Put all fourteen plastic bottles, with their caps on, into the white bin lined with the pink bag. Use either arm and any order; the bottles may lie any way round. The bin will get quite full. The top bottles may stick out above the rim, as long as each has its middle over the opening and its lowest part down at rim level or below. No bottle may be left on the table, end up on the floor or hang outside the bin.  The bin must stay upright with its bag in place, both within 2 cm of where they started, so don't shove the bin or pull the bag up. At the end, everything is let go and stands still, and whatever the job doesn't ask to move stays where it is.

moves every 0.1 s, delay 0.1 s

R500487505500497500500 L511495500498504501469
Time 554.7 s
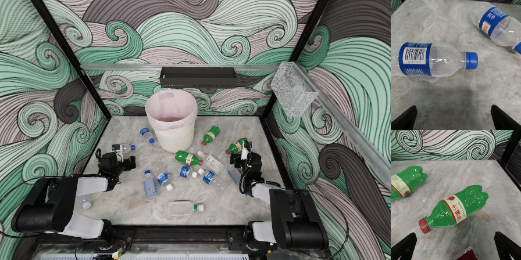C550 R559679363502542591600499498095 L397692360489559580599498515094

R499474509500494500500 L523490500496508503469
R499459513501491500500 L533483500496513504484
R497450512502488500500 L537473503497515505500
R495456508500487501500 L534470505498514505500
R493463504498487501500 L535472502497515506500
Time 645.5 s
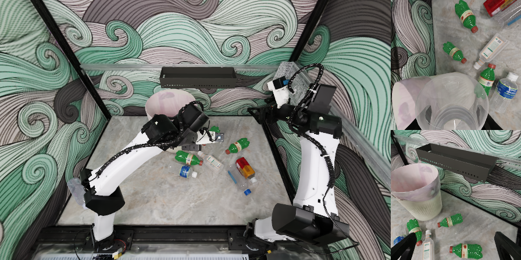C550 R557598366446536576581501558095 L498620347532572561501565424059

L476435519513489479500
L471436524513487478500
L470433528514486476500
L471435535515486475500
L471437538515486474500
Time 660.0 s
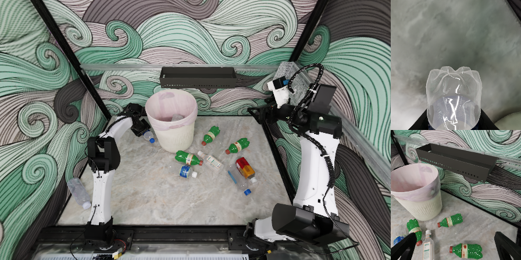C550 R557598366446536576581501558095 L412694410502593537574474562053

L499459497
L501468499
L501484495
L501486496
L501484499
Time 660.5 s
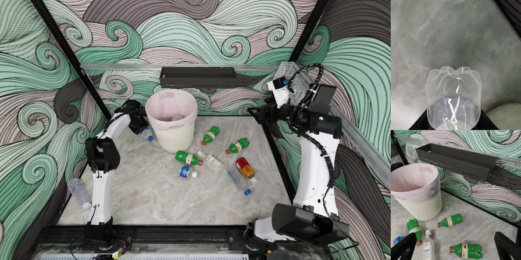C550 R557598366446536576581501558095 L412688410502593536574475562053

L501484501
L501484502
L501485503503500500490
L501491501
L501493500
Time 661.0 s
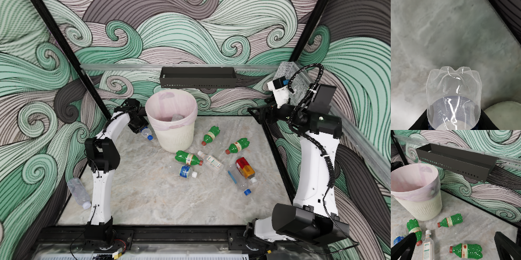C550 R557598366446536576581501558095 L412685410502593536574475562053

L501493500
L501493500
L501494501
L500494501
L500494501
L500494501
L500496500
hold
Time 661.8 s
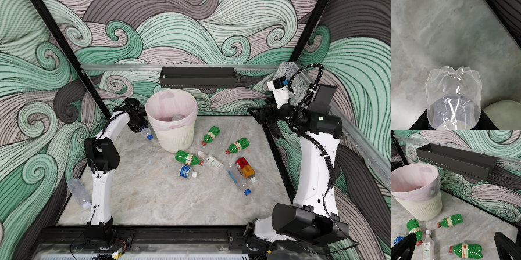C550 R557598366446536576581501558095 L412684410502593537574474562053

hold
L500504500
L500505500
L500505500
L500505500
L500504500
L500504500
L499488499502502500507
L498471498505504500500
